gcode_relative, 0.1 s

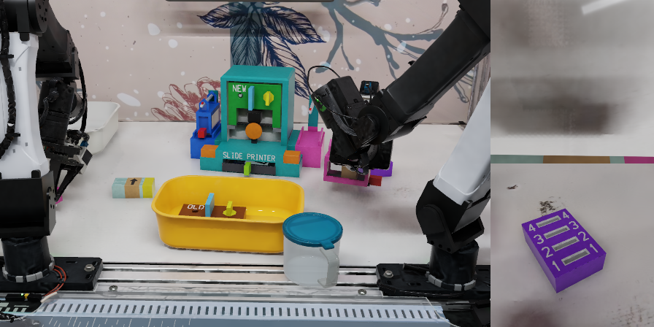R 287 -227 95, 86 -29 -41, -32 -95 0, 5. L 211 366 43, -39 17 -90, -39 -92 0, 76. Camera -704 -27 467, 93 2 -37, 3 -100 0

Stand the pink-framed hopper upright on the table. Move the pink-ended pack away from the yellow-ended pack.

T1 G91 G1 X-0.5 Y0.0 Z-4.7 A0.1 B0.3 C0.2 S0.0
T2 G91 G1 X0.1 Y-0.1 Z-3.1 A0.0 B0.0 C0.0 S65.1
